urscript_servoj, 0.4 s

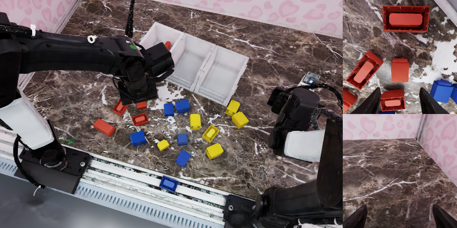R joints 1 89 18 47 18 1, 367 -350 84, 87 -30 -40, -28 -95 11, 91. L joints -44 96 61 -51 -10 -73, 237 117 62, 16 8 -98, 50 -87 1, 53. Camera -93 -75 714, 42 11 -90, 27 -96 1
servoj([0.0204, 1.5500, 0.3168, 0.8219, 0.3221, 0.0121]) # right
rq_move(0) # right
servoj([-0.7633, 1.6788, 1.0706, -0.8936, -0.1685, -1.2728]) # left
rq_move(107) # left

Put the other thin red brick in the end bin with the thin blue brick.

servoj([-0.7714, 1.7044, 1.0249, -0.8245, -0.1686, -1.2803]) # left
rq_move(104) # left
